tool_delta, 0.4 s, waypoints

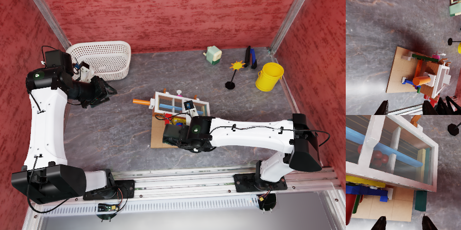R 78 680 325, 13 76 64, 95 -28 13, 37. L -238 566 402, 45 79 41, 79 -57 23, 38. Camera 831, -2 87 49, 100 2 0

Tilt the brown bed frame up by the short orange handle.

R507549494511470481501 L530470510505497539501
